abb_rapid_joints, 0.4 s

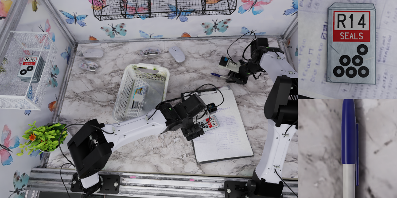R joints -5 140 111 -54 -24 -72, 495 -279 13, 16 41 -90, 93 -37 0, 36. L joints -58 111 80 -31 5 9, 240 -96 90, 18 -44 -88, -93 -38 0, 85. Camera 0 -5 854, 41 12 -90, 5 -99 -11
T_ROB_R: MoveAbsJ [-5.3,139.5,110.8,-53.9,-24.1,-72.4], vmax, fine, tool0;
T_ROB_R: g_MoveTo 36.2;
T_ROB_L: MoveAbsJ [-57.8,111.0,80.3,-31.3,4.9,8.6], vmax, fine, tool0;
T_ROB_L: g_MoveTo 84.9;

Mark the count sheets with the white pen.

T_ROB_R: g_MoveTo 36.3;
T_ROB_L: MoveAbsJ [-57.8,111.1,81.0,-31.4,5.1,8.8], vmax, fine, tool0;
T_ROB_L: g_MoveTo 85.7;
